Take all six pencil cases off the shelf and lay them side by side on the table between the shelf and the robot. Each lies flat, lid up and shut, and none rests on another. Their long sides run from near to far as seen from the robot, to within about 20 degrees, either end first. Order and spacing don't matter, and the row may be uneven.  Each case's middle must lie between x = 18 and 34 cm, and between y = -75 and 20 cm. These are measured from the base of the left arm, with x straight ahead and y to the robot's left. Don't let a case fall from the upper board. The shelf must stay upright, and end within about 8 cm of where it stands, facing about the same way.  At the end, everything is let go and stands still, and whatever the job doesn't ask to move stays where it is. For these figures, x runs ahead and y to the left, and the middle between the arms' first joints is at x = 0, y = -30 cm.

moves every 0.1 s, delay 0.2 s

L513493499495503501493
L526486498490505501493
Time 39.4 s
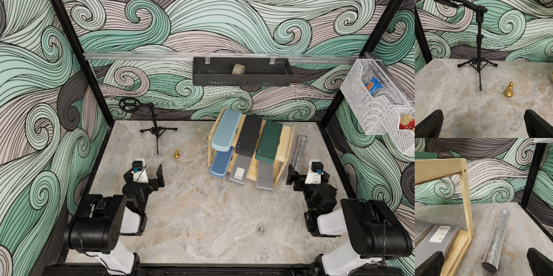C550 R598691372507511599600496493095 L444695377499511599600497501096

L547472498484508502500
L559467499479509503500
L564478495472508505500
L562491491467505508500
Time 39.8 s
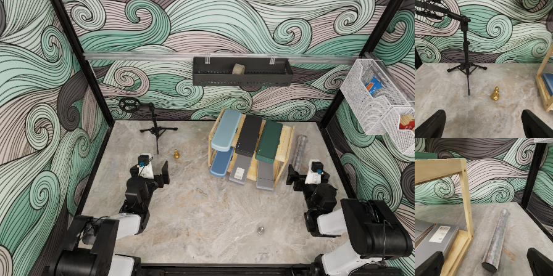C550 R598691372507511599600496493095 L455684377508514599600497492089

L560498487466503510500
L558494487469502511500
L555489487471502512500
L553486488472503512500
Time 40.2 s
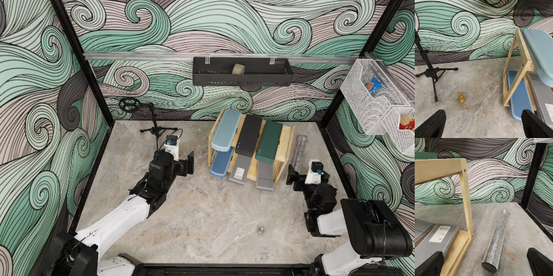C550 R598691372507511599600496493095 L482670376521533592598498479089

L546486488474503513500
L539488487475503513500
L524496486478502512500
L514502486481502512500
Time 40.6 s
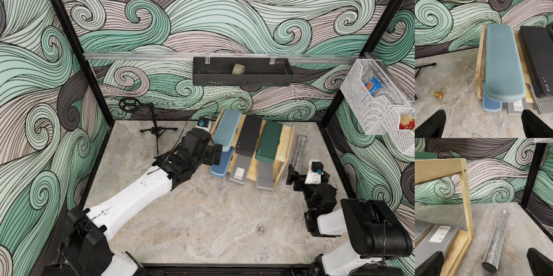C550 R598691372507511599600496493095 L504659376525554581596500471089

L501508486486501509500
L497509489490500507500
L496508490493500504500
L499504494496500502500
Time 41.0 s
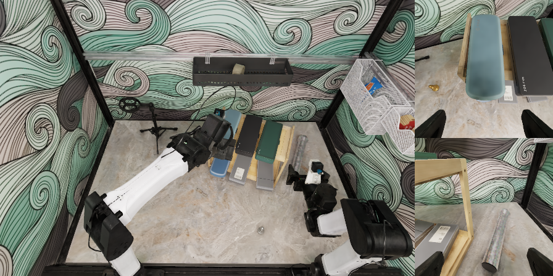C550 R598691372507511599600496493095 L510657374521567571595503468089

L501500496
L502498498
L502498498
L502499499
